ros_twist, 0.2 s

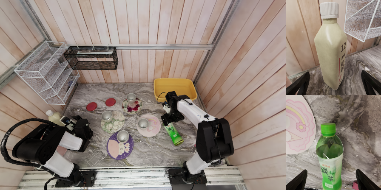R 293 -253 89, 1 -1 -100, 34 -94 1, 88. L 283 423 117, 44 89 -8, 90 -45 0, 95. Camera -51 -59 801, 64 -1 -77, -2 -100 0

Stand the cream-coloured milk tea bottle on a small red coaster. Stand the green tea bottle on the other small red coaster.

right_twist: {linear: {x: -0.007, y: -0.001, z: -0.009}, angular: {x: -0.02, y: 0.08, z: 0.03}}
right_gripper: {position: 0.088}
left_twist: {linear: {x: -0.001, y: -0.002, z: -0.001}, angular: {x: -0.01, y: 0.00, z: -0.01}}
left_gripper: {position: 0.095}
